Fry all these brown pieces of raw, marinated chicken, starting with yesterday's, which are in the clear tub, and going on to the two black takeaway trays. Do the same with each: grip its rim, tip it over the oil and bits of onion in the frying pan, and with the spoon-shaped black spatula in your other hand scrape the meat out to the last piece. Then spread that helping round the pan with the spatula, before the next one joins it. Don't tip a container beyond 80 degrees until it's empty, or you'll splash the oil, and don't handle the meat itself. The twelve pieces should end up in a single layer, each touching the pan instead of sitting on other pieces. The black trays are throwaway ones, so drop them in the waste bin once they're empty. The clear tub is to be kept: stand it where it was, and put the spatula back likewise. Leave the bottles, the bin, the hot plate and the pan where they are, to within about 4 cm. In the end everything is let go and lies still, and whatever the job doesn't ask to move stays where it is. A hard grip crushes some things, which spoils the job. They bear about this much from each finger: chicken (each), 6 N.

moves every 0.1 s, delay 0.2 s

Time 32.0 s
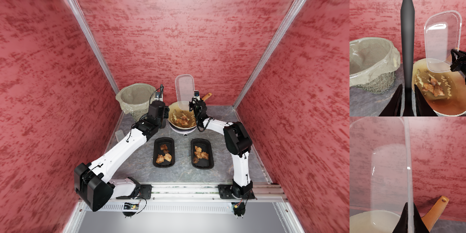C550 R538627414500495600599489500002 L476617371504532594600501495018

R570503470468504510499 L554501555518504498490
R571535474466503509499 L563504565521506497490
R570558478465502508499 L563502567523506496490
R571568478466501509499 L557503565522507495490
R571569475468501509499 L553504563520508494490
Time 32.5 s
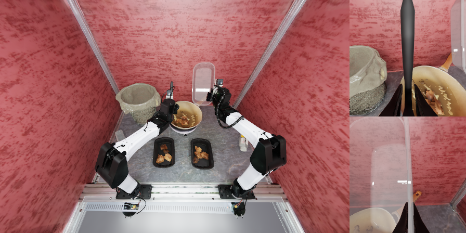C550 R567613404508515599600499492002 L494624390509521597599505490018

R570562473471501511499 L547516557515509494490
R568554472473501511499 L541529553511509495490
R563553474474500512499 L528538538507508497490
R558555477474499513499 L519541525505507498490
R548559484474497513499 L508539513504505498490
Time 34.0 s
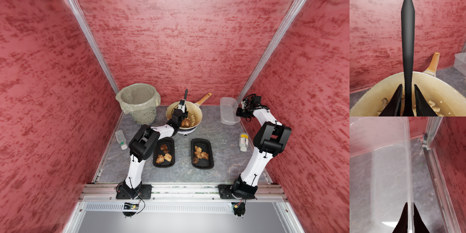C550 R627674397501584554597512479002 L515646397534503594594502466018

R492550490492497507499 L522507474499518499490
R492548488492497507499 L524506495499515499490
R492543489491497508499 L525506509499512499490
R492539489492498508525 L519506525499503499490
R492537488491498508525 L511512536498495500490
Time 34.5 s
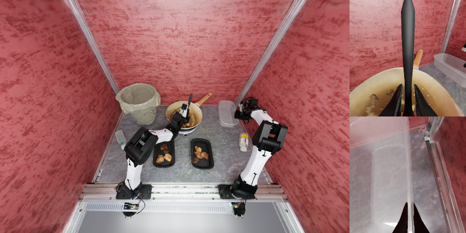C550 R627678397501584553597512480002 L522644390548502588588502452018

R492537487491498508522 L502520541496489501490
R492539485490498508505 L497523543495485502490
R493514471490498507500 L493523545495482502490
R492489457490498506500 L490522546496481502490
R478473445493492504500 L489523547496480502490
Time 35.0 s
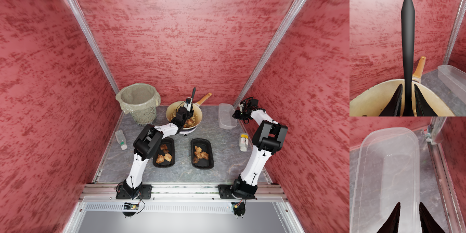C550 R627679398498583556597515482030 L527642404539499592592501461018

R465453443500486502500 L488525548495480502490
R449436453513477500500 L485526542495481503490
R438434461520471499500 L484528536494483503490
R431443463521468499500 L481529512494490503490
R427451466522466499500 L480528491494497503490
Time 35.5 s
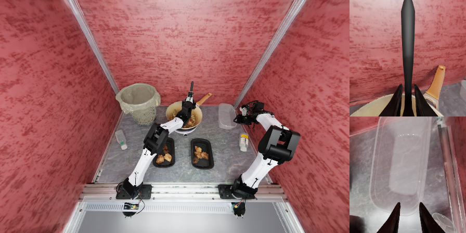C550 R617668377486583554598519496030 L526641419517498598598500483018

R425453467523465499506 L480527474495502503490
R426452466524465499506 L480508465499505500490
R428450466524465499505 L483507462499508500490
R429451465523466499500 L486506461499509499490
R437459468520470500500 L487506462500510499490
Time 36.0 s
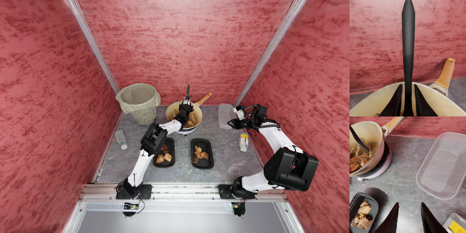C550 R590652363463568563591513539036 L519646411515503599599503485018

R445467469516473500500 L486506464500510499490
R460478476511480500500 L478505475500509498490
R471485481507486501500 L471505486500508499490
R481492485503491501500 L469498494500508499490
R488496489501494501500 L464491500500506499490
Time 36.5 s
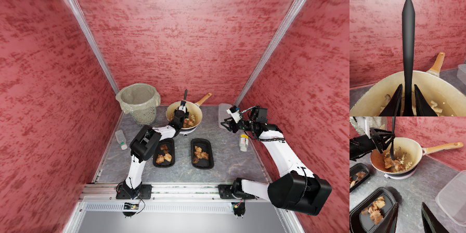C550 R573639355445556562575501566037 L512646398524503597597503476018

R491497491500496501500 L472464496500503499490
R492498491500497501500 L483438488500501498490
R492498492 L483426474498497498490
R492498492499497501500 L478424464497492499490
R494497493 L463449455489489500490
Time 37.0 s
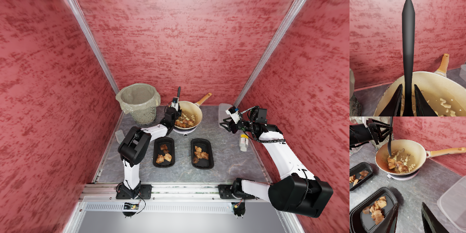C550 R571639353443555561573500568037 L500632397524504597597503476018

R496498495 L450477451481487503490
R498498497 L443506454474487504490
R499498499 L442526456470488506490
L455537467472491506490
L465541477476493505490
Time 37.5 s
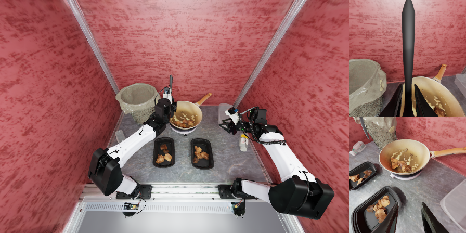C550 R569638351441555560572501570037 L485608377512513598599499488018

L479536489483495504490
L488527495489497502490
L493518499493498501490
L494512500496498500490
L494509501497498499490
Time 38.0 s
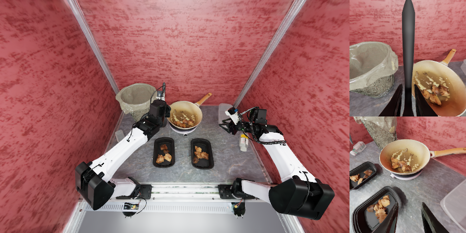C550 R569638351441555559572501570037 L478616371506532595600503493018

L495507501
L495506501
L497505501
L499504500
L500504500
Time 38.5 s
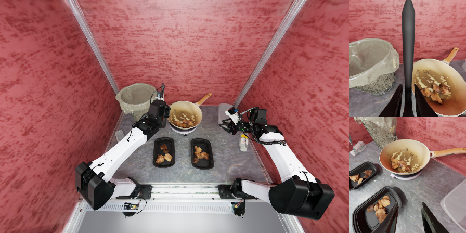C550 R569638351441555559572501570037 L476617371504533594600502495018

L501504500
L501504500
L501503500
L501503500
hold
